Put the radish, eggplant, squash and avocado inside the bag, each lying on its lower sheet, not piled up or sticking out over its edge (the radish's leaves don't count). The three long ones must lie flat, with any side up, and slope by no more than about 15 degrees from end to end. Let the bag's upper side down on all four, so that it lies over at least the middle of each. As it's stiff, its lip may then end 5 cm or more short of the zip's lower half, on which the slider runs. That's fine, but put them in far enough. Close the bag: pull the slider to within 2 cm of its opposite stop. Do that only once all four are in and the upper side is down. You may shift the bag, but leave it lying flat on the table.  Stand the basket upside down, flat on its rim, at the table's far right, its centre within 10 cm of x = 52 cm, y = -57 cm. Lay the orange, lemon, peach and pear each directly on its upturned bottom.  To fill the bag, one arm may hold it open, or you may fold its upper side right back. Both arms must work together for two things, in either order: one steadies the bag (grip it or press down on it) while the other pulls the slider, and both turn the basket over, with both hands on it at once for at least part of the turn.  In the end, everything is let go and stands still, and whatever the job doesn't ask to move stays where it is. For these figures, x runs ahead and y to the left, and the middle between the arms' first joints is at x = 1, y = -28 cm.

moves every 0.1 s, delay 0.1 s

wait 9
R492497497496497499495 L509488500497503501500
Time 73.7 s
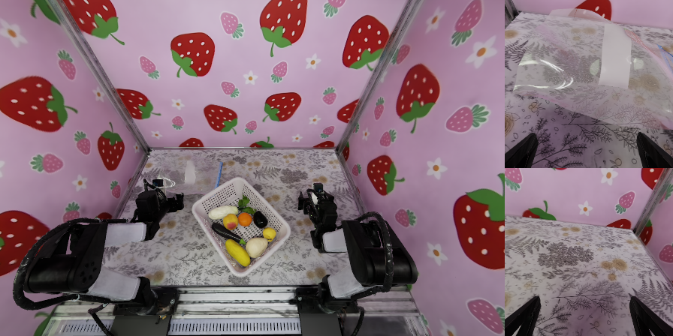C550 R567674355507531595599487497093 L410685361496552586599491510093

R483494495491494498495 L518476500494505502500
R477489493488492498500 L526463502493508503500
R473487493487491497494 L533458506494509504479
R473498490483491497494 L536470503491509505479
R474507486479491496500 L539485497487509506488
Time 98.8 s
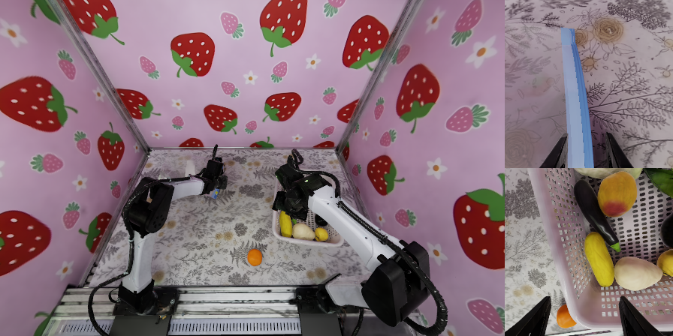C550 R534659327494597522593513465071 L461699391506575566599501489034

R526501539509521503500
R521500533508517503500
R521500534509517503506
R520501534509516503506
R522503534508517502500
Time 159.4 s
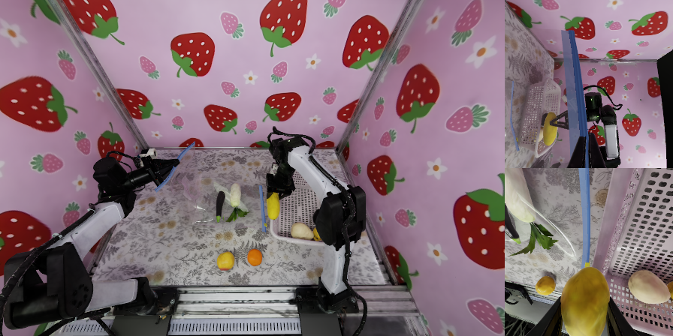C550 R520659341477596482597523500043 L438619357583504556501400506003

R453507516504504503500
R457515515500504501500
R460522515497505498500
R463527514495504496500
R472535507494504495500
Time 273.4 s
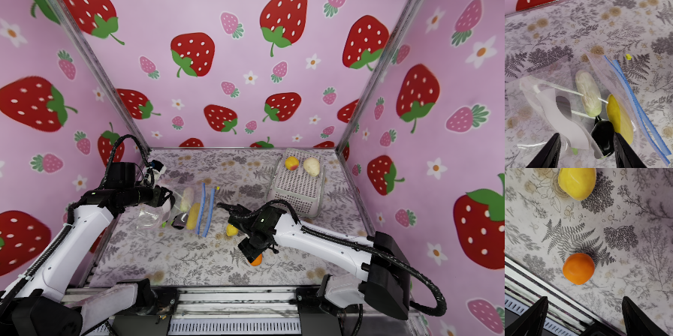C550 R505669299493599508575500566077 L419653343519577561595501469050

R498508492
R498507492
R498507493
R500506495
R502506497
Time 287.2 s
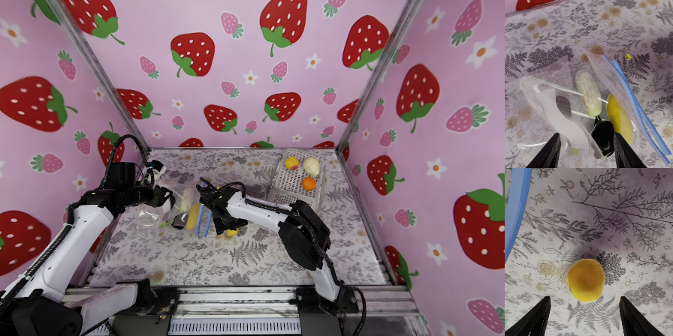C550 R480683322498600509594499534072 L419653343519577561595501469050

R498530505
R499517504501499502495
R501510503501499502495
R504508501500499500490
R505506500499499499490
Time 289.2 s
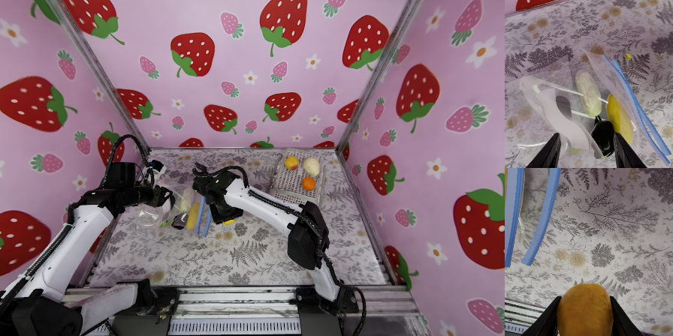C550 R479662323498600509594499535049 L419653343519577561595501469050

R502488499
R500492500
R499496500
R498500500
R498501501
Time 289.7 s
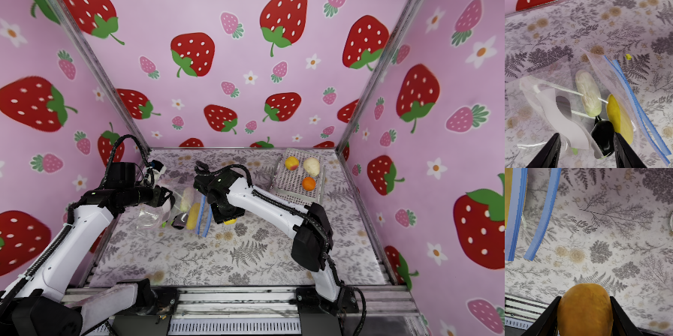C550 R480659322497600510594499534049 L419653343519577561595501469050

R498500501
R498500501
R498501500
R499502500
R499502500
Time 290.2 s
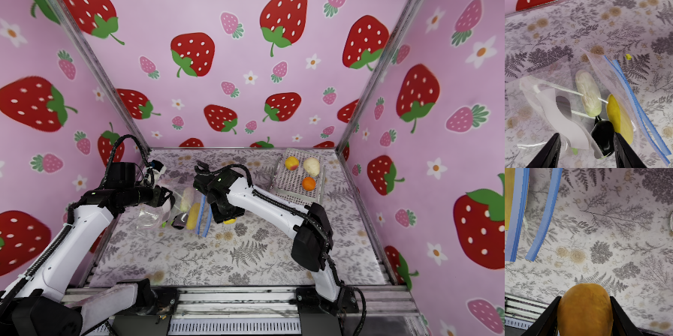C550 R480659322497599510594500534049 L419653343519577561595501469050

R499502500
R499502500
R499502500
R511499509500499500500
R522496518500498500500
R532494525500497500500
R538491527500496500500
R538488525500494500500
R535489522500493500500
R536491521499492499500
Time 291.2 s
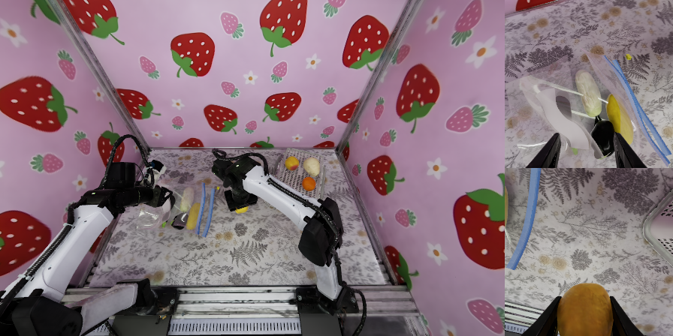C550 R492656333496599510594500533049 L419653343519577561595501469050

R537492521499492499500
R537492520499492499500
R537491521499492499500
R536490521499492500500
R535489521500492500500
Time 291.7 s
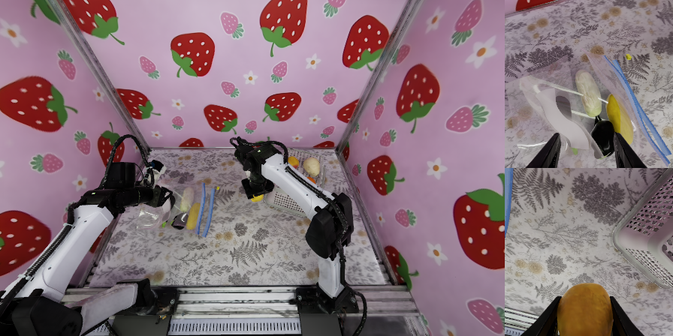C550 R505655343497599510593499536049 L419653343519577561595501469050

R535492522500492500500
R535496522499491499500
R534498522498491500500
R534502523497491499500
R533509523496491499500
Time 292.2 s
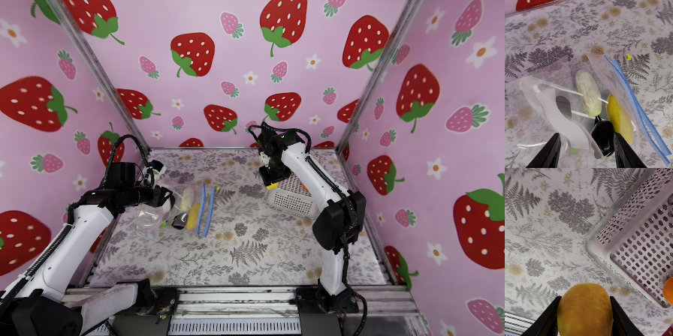C550 R522649354495599514592499540049 L419653343519577561595501469050

R532513522495491498500
R532515522495491499500
R533514523495491499500
R532514522495491499500
R524527516495492499500
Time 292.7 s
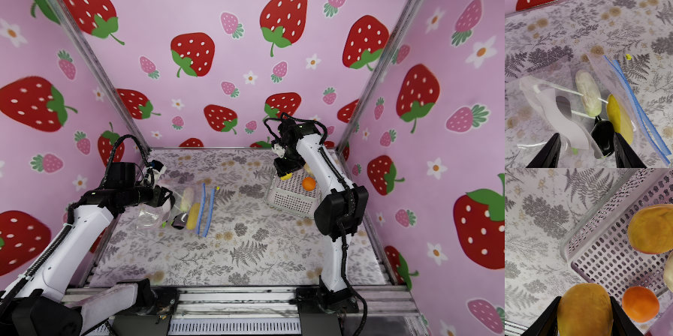C550 R536649366495599513590498544049 L419653343519577561595501469050

R517541509495493500500
R508544504495494500500
R502538504497495501500
R499528507501497502500
R499521506
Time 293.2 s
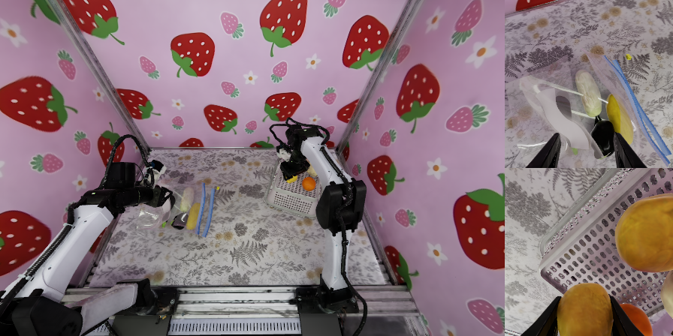C550 R543660368496600508587499549049 L419653343519577561595501469050

R499515504
R500506504501498501517
R500506502500498501517
R501506499499499501511
R501506498
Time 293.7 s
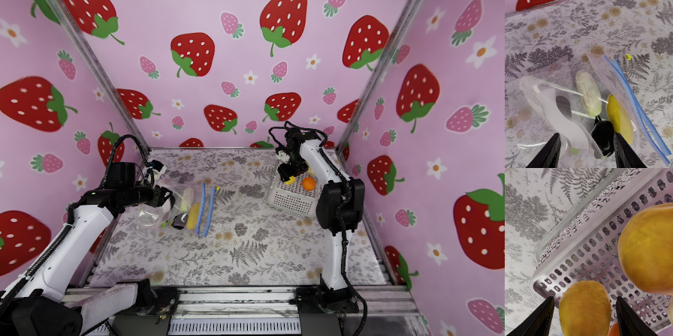C550 R542664370495599510587499549065 L419653343519577561595501469050

R502487496
R503466494499499501500
R503448491502499502500
R503444486503499502500
R506453468502499501500
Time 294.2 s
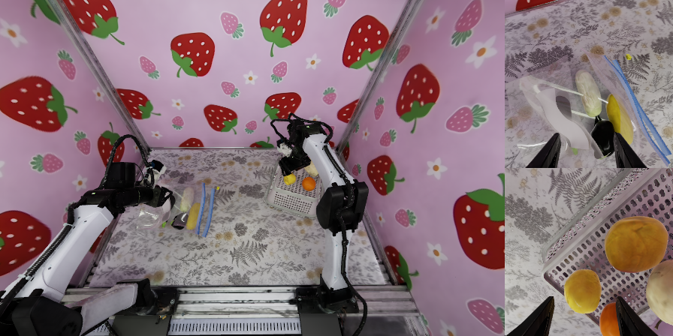C550 R542653371494599515587498549065 L419653343519577561595501469050

R508453456503499501500
R509451449506499502500
R509452448508499502500
R506471465505499502500
R503489482
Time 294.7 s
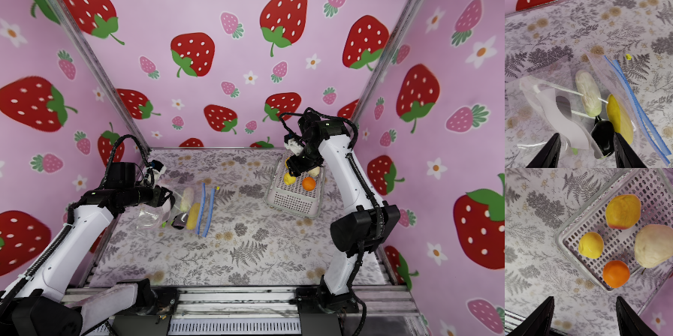C550 R545634355492597524587495549065 L419653343519577561595501469050

R500504496
R500511500496499500500
R500510500496499500500
R500509501496499500500
R499509501497499500500
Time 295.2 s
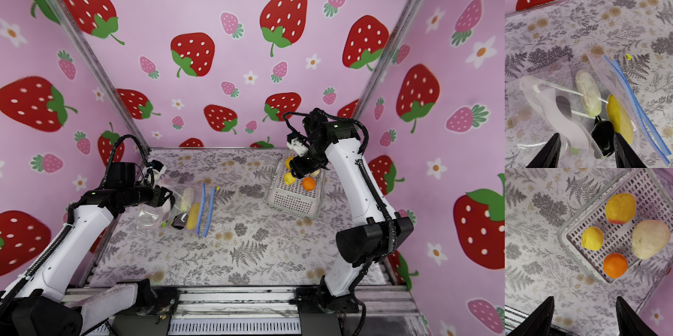C550 R546631352491596526587494549065 L419653343519577561595501469050

R499507501
R499503500
hold
hold
hold
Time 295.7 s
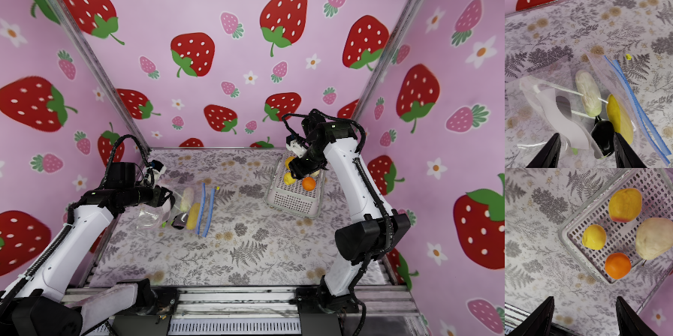C550 R546633352491597524587496550065 L419653343519577561595501469050

hold
hold
hold
hold
hold
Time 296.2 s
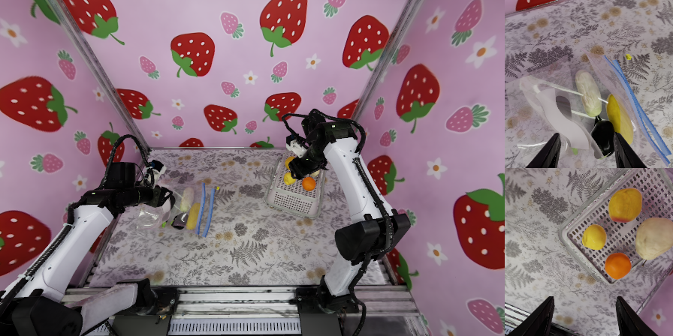C550 R546633352491597524587496550065 L419653343519577561595501469050

hold
hold
hold
hold
hold
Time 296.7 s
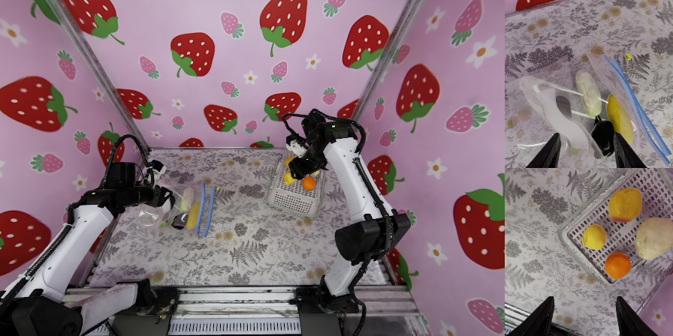C550 R546633352491597524587496550065 L419653343519577561595501469050

done
